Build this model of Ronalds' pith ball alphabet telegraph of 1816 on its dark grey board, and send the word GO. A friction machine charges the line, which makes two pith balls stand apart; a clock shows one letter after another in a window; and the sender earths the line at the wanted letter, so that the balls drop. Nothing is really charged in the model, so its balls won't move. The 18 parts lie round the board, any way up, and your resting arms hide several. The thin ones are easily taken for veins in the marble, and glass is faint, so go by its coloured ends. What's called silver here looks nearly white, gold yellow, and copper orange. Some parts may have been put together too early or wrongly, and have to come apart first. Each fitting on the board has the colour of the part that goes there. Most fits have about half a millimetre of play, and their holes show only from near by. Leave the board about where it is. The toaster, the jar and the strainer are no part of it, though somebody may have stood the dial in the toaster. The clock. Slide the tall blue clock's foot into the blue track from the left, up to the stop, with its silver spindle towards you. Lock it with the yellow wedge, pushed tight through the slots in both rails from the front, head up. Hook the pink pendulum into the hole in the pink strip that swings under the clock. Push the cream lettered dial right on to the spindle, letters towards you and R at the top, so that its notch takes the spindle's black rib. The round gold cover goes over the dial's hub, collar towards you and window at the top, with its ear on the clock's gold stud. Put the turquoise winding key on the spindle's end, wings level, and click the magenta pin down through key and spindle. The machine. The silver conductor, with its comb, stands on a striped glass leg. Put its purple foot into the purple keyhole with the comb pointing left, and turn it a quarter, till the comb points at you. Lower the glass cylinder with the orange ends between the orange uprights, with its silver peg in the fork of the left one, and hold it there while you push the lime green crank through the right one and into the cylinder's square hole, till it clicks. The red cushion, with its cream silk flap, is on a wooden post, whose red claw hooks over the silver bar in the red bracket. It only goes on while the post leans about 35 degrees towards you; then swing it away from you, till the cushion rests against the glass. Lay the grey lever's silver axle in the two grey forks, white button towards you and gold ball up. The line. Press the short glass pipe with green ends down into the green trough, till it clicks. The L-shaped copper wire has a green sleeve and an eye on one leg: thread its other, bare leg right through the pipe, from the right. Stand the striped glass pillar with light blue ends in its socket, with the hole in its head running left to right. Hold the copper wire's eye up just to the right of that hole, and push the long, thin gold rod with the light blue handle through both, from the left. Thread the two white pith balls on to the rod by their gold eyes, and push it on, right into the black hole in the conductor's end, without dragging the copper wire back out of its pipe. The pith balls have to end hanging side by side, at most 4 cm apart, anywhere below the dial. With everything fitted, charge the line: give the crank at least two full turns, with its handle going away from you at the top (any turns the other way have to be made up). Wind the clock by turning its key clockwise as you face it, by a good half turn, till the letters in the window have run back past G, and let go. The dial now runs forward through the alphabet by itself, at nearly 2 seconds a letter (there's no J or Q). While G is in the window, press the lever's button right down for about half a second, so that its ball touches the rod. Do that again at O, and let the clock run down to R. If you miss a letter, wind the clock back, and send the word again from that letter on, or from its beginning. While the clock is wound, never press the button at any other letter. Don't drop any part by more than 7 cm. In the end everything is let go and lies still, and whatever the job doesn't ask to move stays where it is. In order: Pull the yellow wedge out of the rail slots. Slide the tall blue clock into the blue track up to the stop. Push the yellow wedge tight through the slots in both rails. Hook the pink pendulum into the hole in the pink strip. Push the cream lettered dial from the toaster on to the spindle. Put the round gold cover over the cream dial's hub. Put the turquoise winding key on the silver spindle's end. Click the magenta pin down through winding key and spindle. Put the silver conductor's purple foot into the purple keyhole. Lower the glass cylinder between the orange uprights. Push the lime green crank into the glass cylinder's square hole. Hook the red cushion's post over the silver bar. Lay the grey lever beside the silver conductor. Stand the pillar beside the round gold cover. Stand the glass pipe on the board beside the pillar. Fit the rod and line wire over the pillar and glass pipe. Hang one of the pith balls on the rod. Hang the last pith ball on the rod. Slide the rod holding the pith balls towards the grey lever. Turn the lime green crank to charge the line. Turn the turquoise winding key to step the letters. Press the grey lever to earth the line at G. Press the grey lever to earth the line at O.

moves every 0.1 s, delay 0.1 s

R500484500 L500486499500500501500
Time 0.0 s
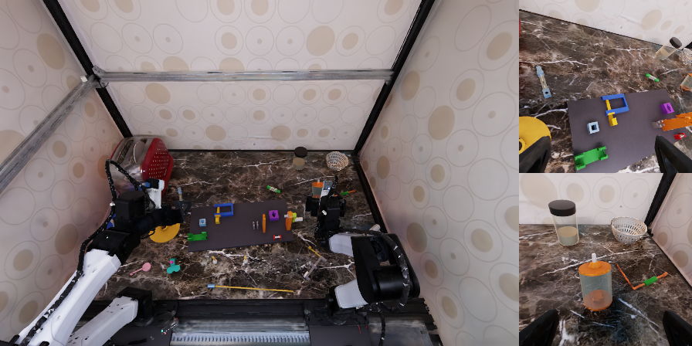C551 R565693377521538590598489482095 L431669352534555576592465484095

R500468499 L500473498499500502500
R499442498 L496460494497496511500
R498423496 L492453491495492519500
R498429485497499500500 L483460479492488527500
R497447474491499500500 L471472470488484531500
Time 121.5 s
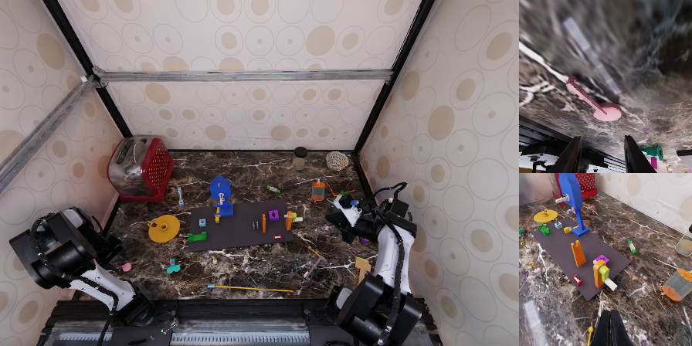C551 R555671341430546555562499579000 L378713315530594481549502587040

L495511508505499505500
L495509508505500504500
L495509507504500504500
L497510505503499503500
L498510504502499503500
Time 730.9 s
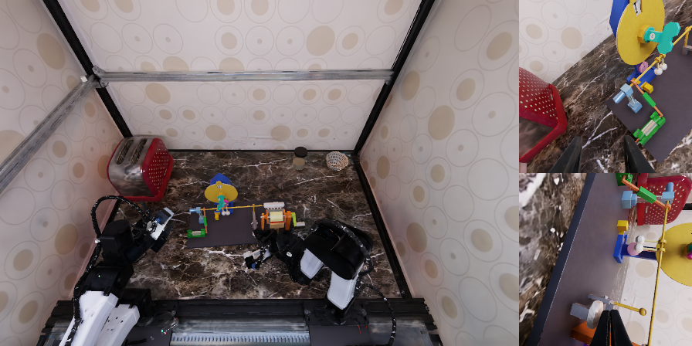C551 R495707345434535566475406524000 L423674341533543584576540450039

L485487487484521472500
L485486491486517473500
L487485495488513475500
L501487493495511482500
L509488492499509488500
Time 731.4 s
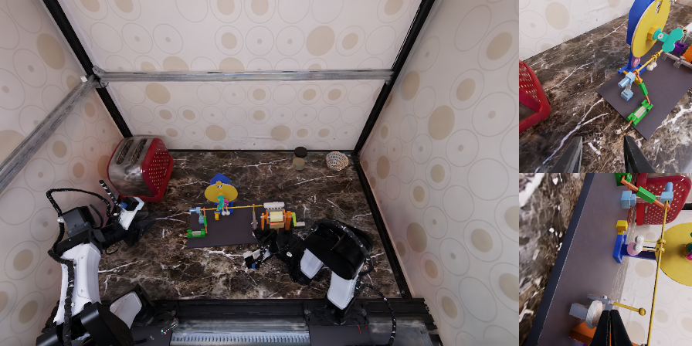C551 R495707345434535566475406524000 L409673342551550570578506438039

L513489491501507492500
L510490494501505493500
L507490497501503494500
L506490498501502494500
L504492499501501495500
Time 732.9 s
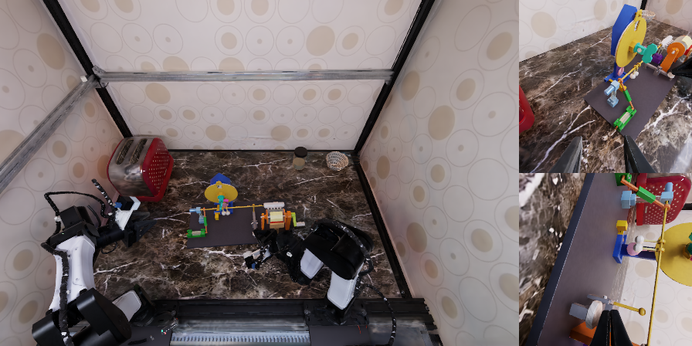C551 R495707345434535566475406524000 L412670340560545566574499433039

hold
hold
hold
hold
hold
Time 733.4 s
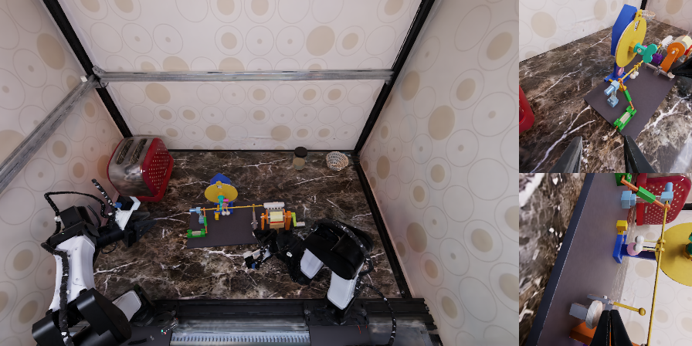C551 R495707345434535566475406524000 L412670340560545566574499433039

hold
hold
hold
hold
hold
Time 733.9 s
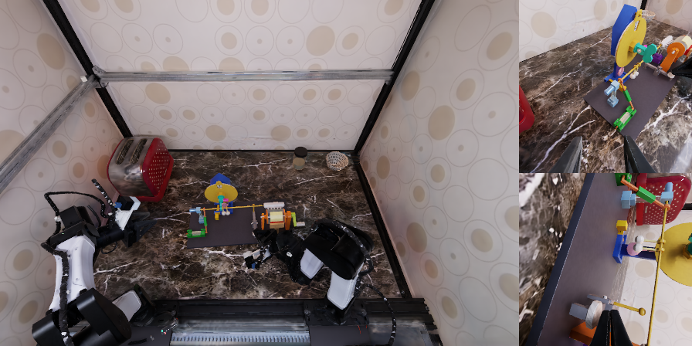C551 R495707345434535566475406524000 L412670340560545566574499433039

hold
hold
hold
hold
hold
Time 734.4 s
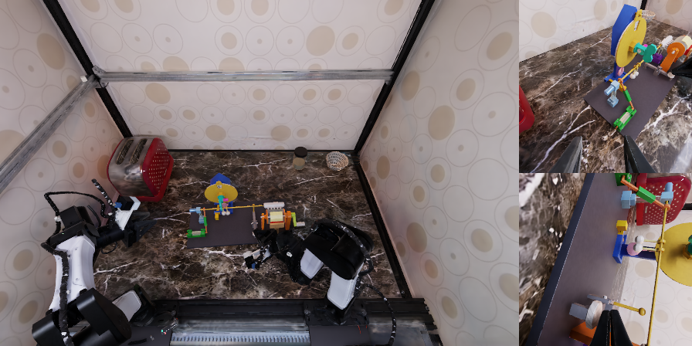C551 R495707345434535566475406524000 L412670340560545566574499433039

hold
hold
hold
hold
hold
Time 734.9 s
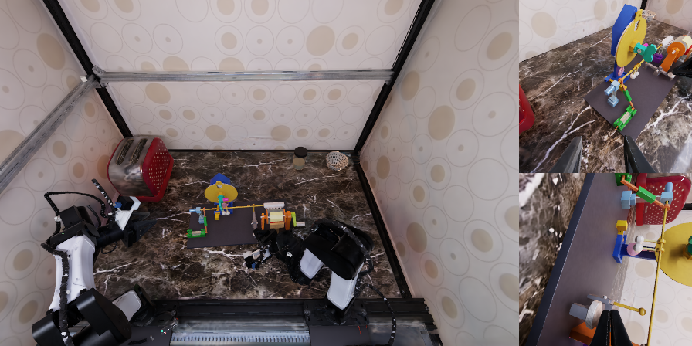C551 R495707345434535566475406524000 L412670340560545566574500433039

hold
hold
hold
hold
hold
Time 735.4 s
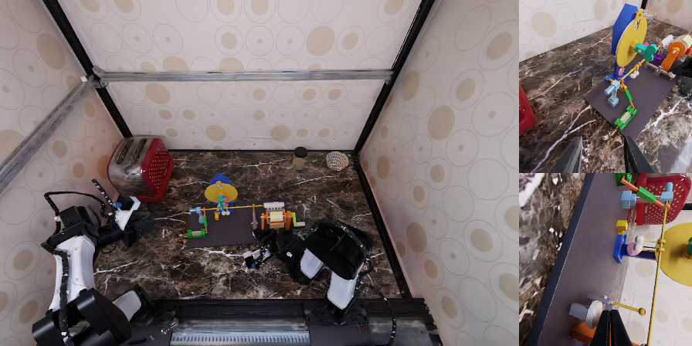C551 R495707345434535566475406524000 L412670340560545566574500433039

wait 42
R500510500
R501520499
R501518499
R500506500
R501505499
R501505499
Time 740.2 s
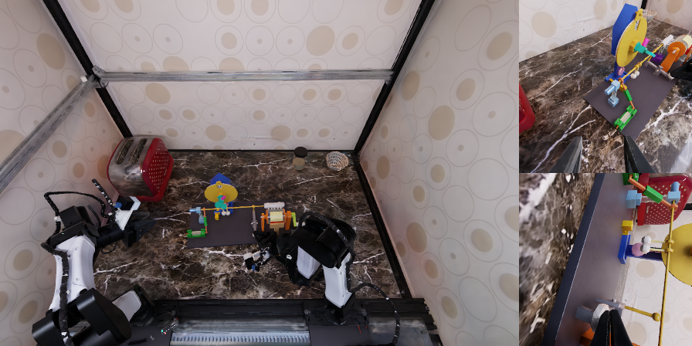C551 R495710346433533567476406523000 L412670340560545566574500433039

R501505499
R501505498
R501495498
R501485499
R502486499
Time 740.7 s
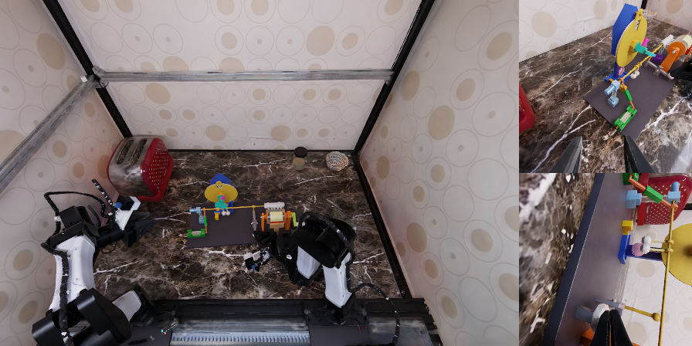C551 R495710346433534567476406523000 L412670340560545566574500433039

R501490500
R501503499498500498500
R501506498497500498500
R500502499
hold
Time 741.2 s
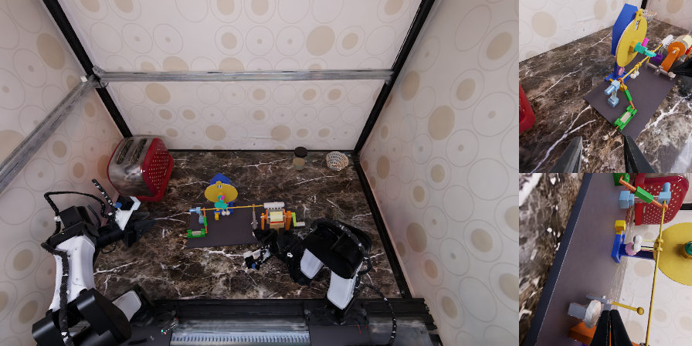C551 R495707345433534566475406524000 L412670340560545566574500433039

hold
R499497501
R499496501
R499495501
R499495502
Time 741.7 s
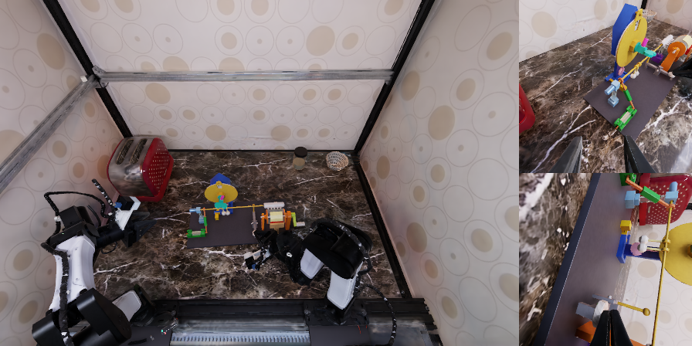C551 R496708345434536566474407525000 L412670340560545566574500433039

R499496502
R499497501
R499498500
R499498501
hold
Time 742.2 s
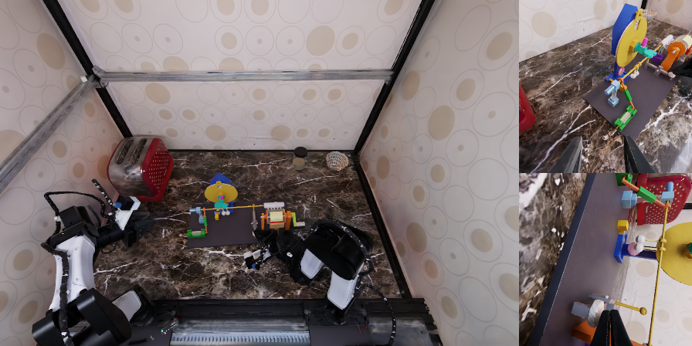C551 R495707345434535566475406525000 L412670340560545566574500433039

hold
hold
hold
hold
hold
